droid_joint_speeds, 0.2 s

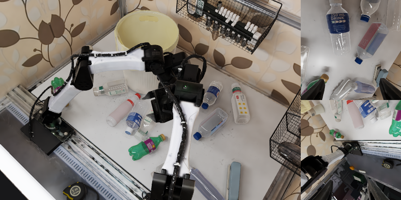R joints 27 80 92 -84 -43 57, 179 -81 317, -12 71 -69, -42 -67 -62, 50. L joints -47 130 132 -68 5 -76, 357 -92 180, 22 -35 -91, 43 -81 41, 82. Camera -203 -398 1065, 45 36 -82, 63 -77 0

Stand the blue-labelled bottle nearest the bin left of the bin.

[-0.01, 0.01, 0.01, -0.01, 0.00, 0.68, 0.46, 0.01, 0.22, 0.11, -0.07, 0.09, -0.08, 0.13]
